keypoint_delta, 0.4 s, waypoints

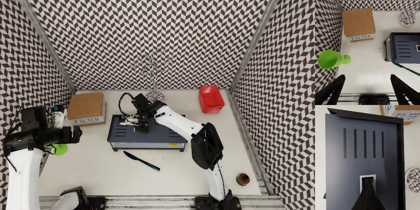R -110 744 452, -44 88 16, 2 -16 99, 0. L -385 623 355, 0 82 58, 100 0 0, 96. Camera 889, 0 78 63, 100 1 0

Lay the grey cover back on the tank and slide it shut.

R501519499502500500502501500 L500500500505500500496500500
